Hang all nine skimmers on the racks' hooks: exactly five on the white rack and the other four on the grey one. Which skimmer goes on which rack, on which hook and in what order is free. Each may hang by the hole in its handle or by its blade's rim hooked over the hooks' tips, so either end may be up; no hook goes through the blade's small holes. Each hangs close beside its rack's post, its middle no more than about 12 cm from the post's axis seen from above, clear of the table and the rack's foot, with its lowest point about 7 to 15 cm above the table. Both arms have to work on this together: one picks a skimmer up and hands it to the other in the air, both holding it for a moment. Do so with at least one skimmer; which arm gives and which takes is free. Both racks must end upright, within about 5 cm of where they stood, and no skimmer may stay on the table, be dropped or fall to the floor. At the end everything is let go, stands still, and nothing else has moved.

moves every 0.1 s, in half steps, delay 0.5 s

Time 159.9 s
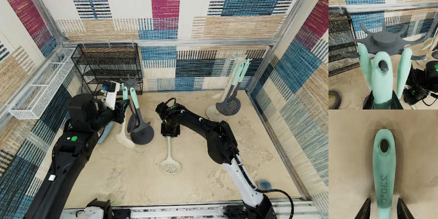C551 R503699358493600505600507496034 L460613351545527585589499454020

R500498500500500500484 L506500500500506498490
R500500500500500500484 L506500500500506498490
R500500500500500500484 L506500500
L504500500
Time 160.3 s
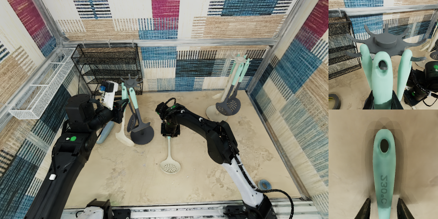C551 R503699358494600506600506496025 L459613351547524585588499452020

hold
hold
hold
hold
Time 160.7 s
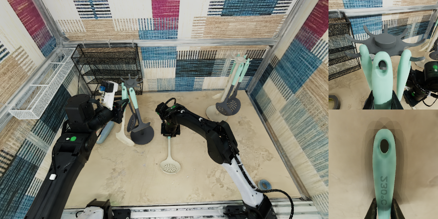C551 R503699358494600506600506496017 L459613351548524584587499451020

hold
hold
L500500500500500500515
L500500500500500500515
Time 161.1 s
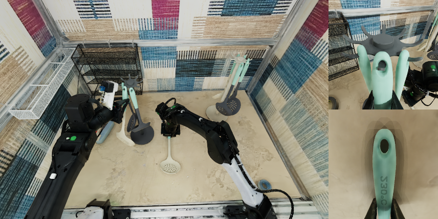C551 R503699358494600506600506496017 L459613351550523583586498449020

R508484490494500496490 L497504484496504500513
R517468481490498492490 L493510468490506500500
R513436485494496494490 L485508441488508499500
R504412490498494500490 L482504419488512497500
R486378499511482513490 L474498411496510498507
